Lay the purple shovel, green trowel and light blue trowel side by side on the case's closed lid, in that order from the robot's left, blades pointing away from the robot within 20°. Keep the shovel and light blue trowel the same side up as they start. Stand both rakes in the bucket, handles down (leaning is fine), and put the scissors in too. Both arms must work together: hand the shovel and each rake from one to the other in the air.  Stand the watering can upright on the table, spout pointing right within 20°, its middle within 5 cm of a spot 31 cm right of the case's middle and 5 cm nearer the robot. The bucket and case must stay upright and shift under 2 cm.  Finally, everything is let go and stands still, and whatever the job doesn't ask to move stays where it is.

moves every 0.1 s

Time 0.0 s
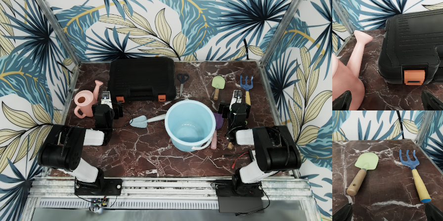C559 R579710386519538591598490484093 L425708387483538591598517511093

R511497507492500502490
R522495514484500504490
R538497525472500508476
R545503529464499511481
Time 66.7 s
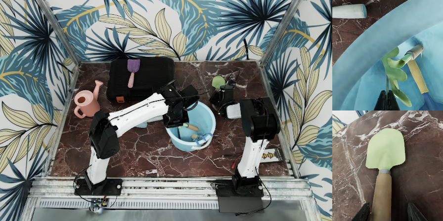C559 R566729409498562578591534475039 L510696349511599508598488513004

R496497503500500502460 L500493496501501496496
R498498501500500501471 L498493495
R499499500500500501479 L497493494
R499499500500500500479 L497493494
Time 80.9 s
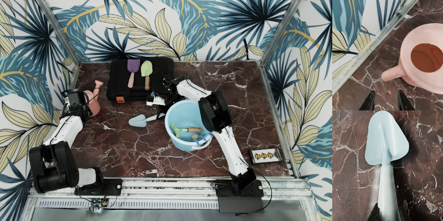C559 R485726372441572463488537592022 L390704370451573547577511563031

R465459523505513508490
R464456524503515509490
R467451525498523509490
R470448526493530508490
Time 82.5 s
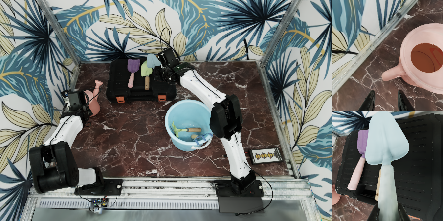C559 R486690413459572555590540515022 L390704370451573547577511563031

R526525534497530494490
R520522522498519495490
R513516514500511496490
R508511514502507497490
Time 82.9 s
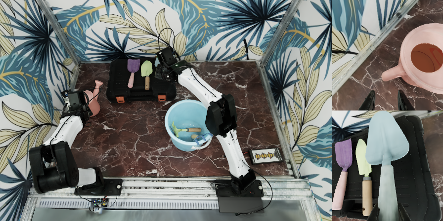C559 R491693417471576558593537498022 L390704370451573547577511563031

R505509515503506498490
R504508515503505498490
R503509513503504499490
R502507509502502499490
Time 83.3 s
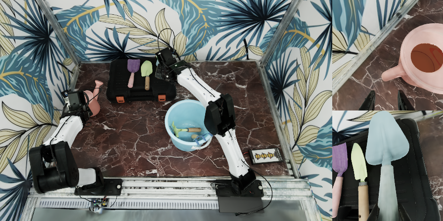C559 R492695419475576560594535495022 L390704370451573547577511563031

R500503506
R499500504
R498499502
R498498501
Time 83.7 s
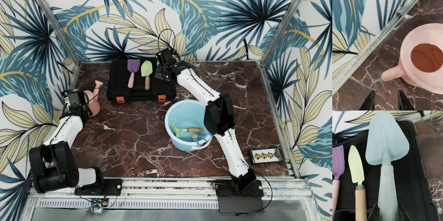C559 R492696421476576561594535494022 L390704370451573547577511563031

R498497500
R498498500
hold
hold
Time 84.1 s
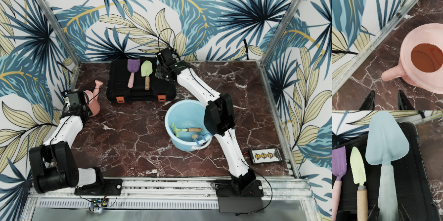C559 R492695421475575561593535495022 L390704370451573547577511563031

hold
R500502499
R500502499
R500508499498501500490 L496504503
R499514500497503500490 L493508505
R499524501496505501490 L489514510
R500530502495507501490 L486518514
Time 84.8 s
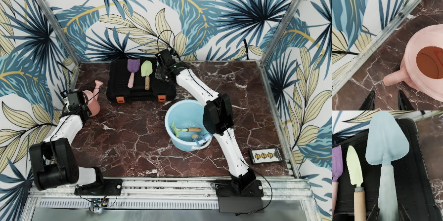C559 R491699422476576560593536492022 L387707370450574545575512565031

R501528502496507501490 L487518515
R502525502497506500490 L489516516502503500500
R502518501498504500490 L493510514503503501500
R503514500499503500490 L495506513503503501500
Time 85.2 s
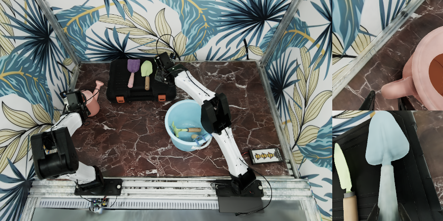C559 R491705422478578559592536487022 L384711374449573545575512565031

R503511499 L498504509502503500500
R504510498 L499504505501503500500
R503507498 L500504503
R504507498 L501504503
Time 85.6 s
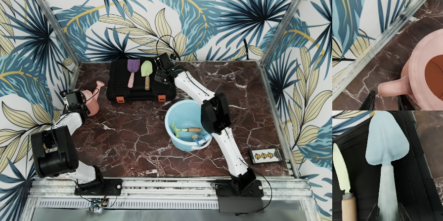C559 R491706423477577559592537487022 L383711375449572547575511565031

R504507498 L501505502
R504507497 L501505501
R504505498499501499528 L501505501499502499468
R503502499499501499528 L501505500499501499468
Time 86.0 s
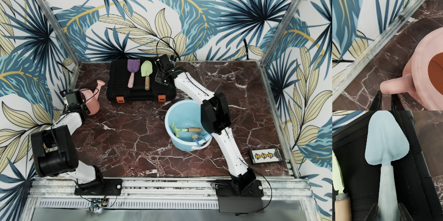C559 R492708422479578558592536486037 L383711376450572548576511564007

R501498499500501500523 L502504499499501499487
R500497499 L501502499
R500497499 L500501498
R500498499 L500502498
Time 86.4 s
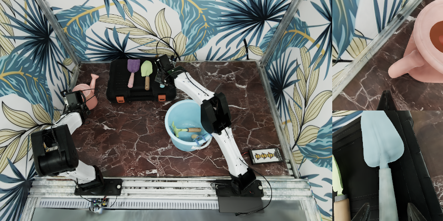C559 R492708422479578559592536485048 L383712376451573548577510563000

R503489498 L500501498
R506481496 L500501498
R514462492 L501491497
R520443488501499500500 L502480496
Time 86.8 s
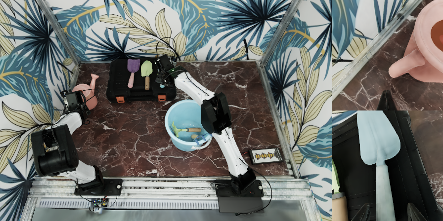C559 R493708421481580557593534484048 L384712375451573547577511563000

R534429480503498499500 L508462495499501500500
R546425473504497497500 L512444496501502501500
R561441462504496494500 L527432495502505501500
R568460456504494490500 L541433490500508500500
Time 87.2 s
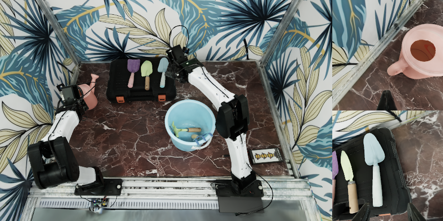C559 R509687412483578560593532485048 L388696375452571552579509560000

R571479453504493488506 L554440484497510500500
R569483456506493488506 L557444480495510500500
R568485459507492488506 L560447478495510500500
R568484460509492488500 L559447478495510500500
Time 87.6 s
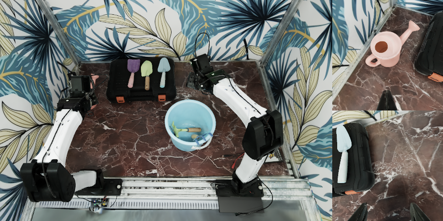C559 R533684395490579560597521489056 L409677374463571560589509545000

R569488460509492488500 L560450480495510501500
R568494459508491488500 L560452482496510501500
R565500459507490488500 L562461488496510502500
R562505459507489488500 L563471493495510503500
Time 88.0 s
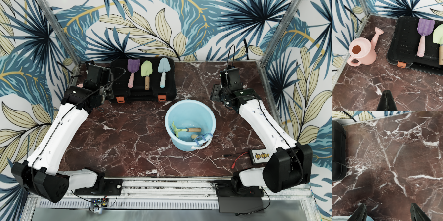C559 R559683379498576565599510491057 L434660373476571566596508526000

R550507465506489489500 L564482502495510504500
R539506472505489491500 L565488508496511503500
R517502487504489494500 L564497516498511503500
R502500496502490497500 L564504522500511502500
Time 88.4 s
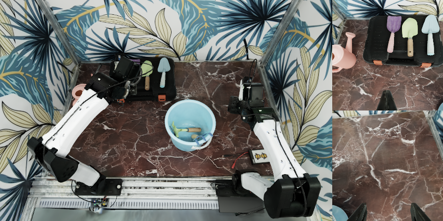C559 R575685370504573568600501494057 L458658377486574566599511509000

R493499502501491499500 L563513529501512502500
R492500502501493500500 L564516536502512501500
R493500502501495500500 L564520542503513500500
R494500502501495501500 L566523545504515498500
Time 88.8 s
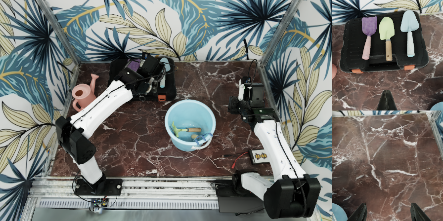C559 R574685370501573569600500499057 L478668388492575566599514496000

R495500501501496501500 L566528545504515497500
R496501500 L566530546504516497500
R498501500 L566531547504516497500
L565532547504516497500
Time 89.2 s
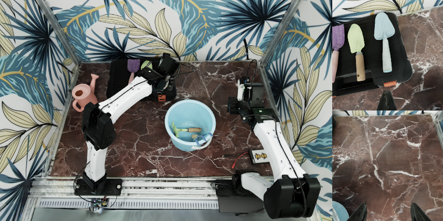C559 R572685370498573569600500502057 L496683403502575566597513482000

L564533546504515497500
L562535545503515497500
L554530538503513497500
L546526530502512498500
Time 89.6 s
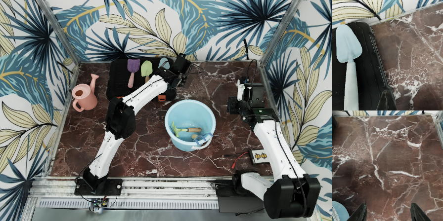C559 R572685370498572569600500502057 L513697418512574566595512470000

L529512516502508499500
L517501506501505499500
L507496498500503500500
L506494497
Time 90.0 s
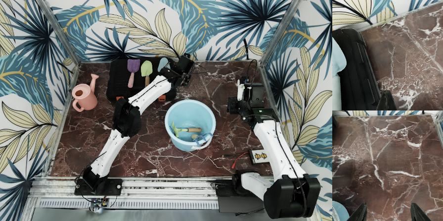C559 R572685370498572569600500502057 L518700421516573566593511466000

L505497497
L504497497
L504497497
L504499497
